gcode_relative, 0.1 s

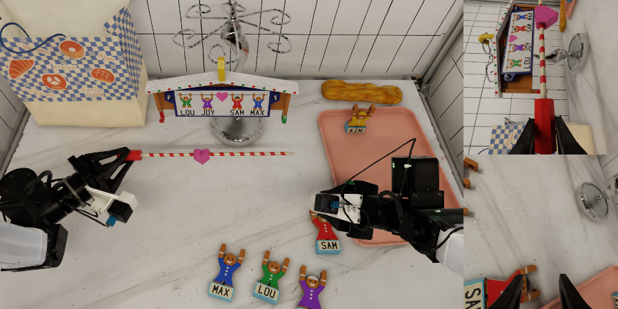R 298 -192 94, 46 60 -66, 88 -18 45, 40. L 377 209 147, 70 -72 -2, -7 -3 -100, 20. Camera 4 5 714, 56 -1 -83, -1 -100 1

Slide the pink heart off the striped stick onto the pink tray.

T1 G91 G1 X-2.0 Y9.9 Z3.6 A-0.8 B-2.7 C-0.6 S40.6
T2 G91 G1 X-0.4 Y0.0 Z0.0 A0.0 B0.0 C0.0 S0.0
